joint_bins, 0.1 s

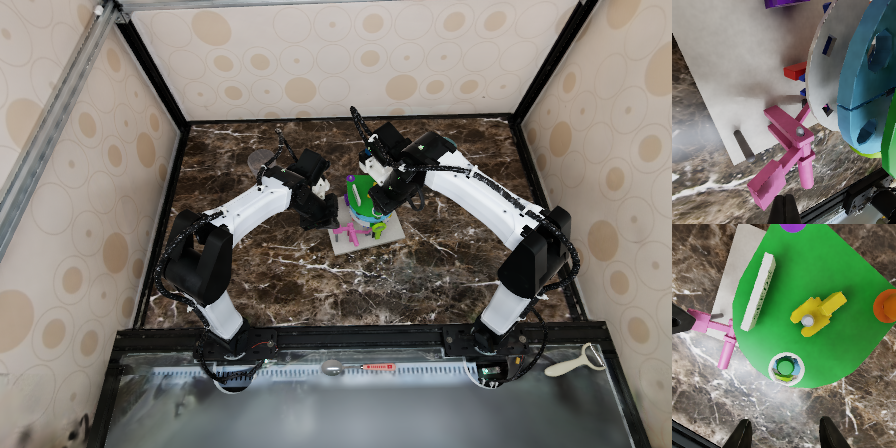R joints 40 100 96 -71 1 4, 293 -66 196, 21 15 -97, 59 -81 0, 43. L joints -30 98 70 -45 25 -38, 281 54 114, 2 -50 -87, 4 -87 50, 0. Camera -150 43 923, 47 1 -88, -2 -100 -2

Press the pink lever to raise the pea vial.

128 128 128 128 128 128 121 128 128 128 129 128 128 0
